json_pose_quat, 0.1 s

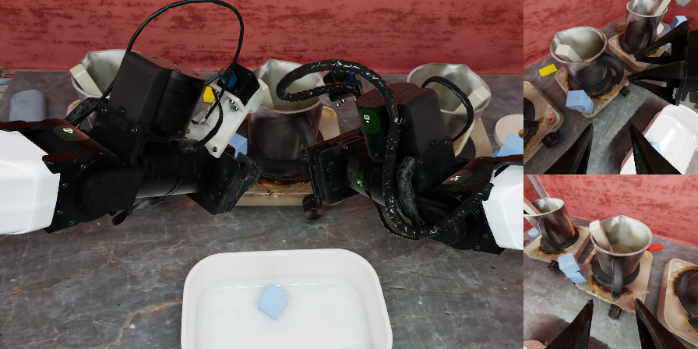R 359 -61 154, 79 37 -50, 43 -90 1, 48. L 312 49 172, 59 -51 -62, -66 -75 -1, 41. Camera -85 29 599, 67 -2 -74, 0 -100 2
{"right": {"position": [0.359, -0.061, 0.154], "rotation": [0.105, -0.844, -0.193, -0.490], "gripper": 0.048}, "left": {"position": [0.312, 0.049, 0.172], "rotation": [0.151, 0.842, -0.318, 0.410], "gripper": 0.041}}

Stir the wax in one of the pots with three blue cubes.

{"right": {"position": [0.360, -0.062, 0.157], "rotation": [0.102, -0.839, -0.176, -0.504]}, "left": {"position": [0.339, 0.044, 0.190], "rotation": [0.182, 0.808, -0.360, 0.430]}}
